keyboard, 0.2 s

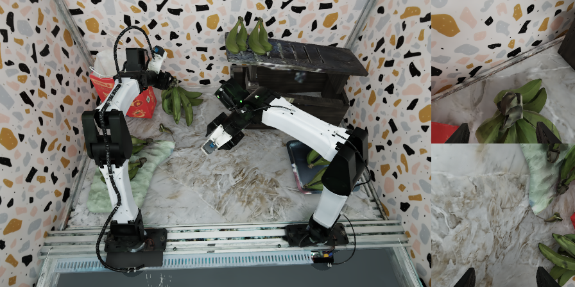R -3 637 441, -51 86 6, -68 -44 59, 55. L -204 639 762, 36 56 74, 90 0 -44, 58. Camera 851, 0 83 56, 100 0 0

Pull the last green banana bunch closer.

R> r1 x1 L> d1 x1
